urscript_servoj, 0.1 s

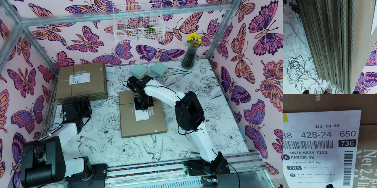R joints 43 133 114 -72 -3 39, 317 6 62, -6 3 -100, 7 -100 -4, 0. L joints 8 79 26 18 10 -83, 365 328 96, 82 -5 -56, 56 -4 83, 48. Camera -82 12 876, 53 0 -85, -4 -100 -3
servoj([0.7545, 2.3138, 1.9900, -1.2652, -0.0510, 0.6887]) # right
rq_move(255) # right
servoj([0.1470, 1.3709, 0.4613, 0.3055, 0.1658, -1.4448]) # left
rq_move(127) # left

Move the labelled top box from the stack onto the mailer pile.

servoj([0.6793, 2.1736, 1.8514, -1.2182, -0.0469, 0.5974]) # right
servoj([0.2033, 1.3929, 0.3666, 0.4601, 0.4540, -1.3247]) # left
